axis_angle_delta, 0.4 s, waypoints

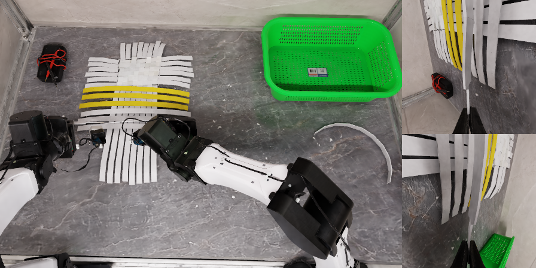R 370 37 81, 76 0 -65, 65 -1 76, 1. L 371 332 83, 74 -3 -67, -67 -1 -74, 1. Camera 4 -2 859, 40 -1 -92, 0 -100 1

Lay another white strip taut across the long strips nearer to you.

right position: -0.2 -3.2 -0.6; rotation: -0.96 0.05 0.27 6.3; gripper: 0.0
left position: -0.5 3.1 0.1; rotation: 1.00 0.00 0.02 5.3; gripper: 0.0
